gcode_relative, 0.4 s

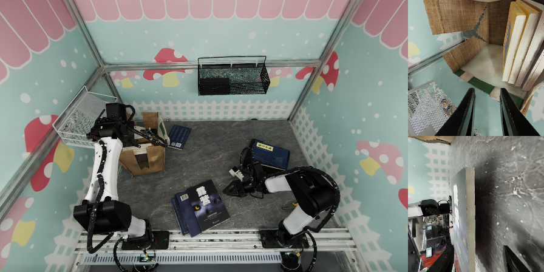R 200 -69 46, -10 90 -42, 17 -40 -90, 55. L 368 367 298, 59 15 -80, -79 -13 -60, 27. Camera -129 47 890, 64 0 -77, -1 -100 0

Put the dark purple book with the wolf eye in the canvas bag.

T1 G91 G1 X-0.3 Y-0.1 Z-0.5 A-0.1 B0.2 C-0.2 S53.9
T2 G91 G1 X0.0 Y0.0 Z0.0 A0.0 B0.0 C0.0 S27.4
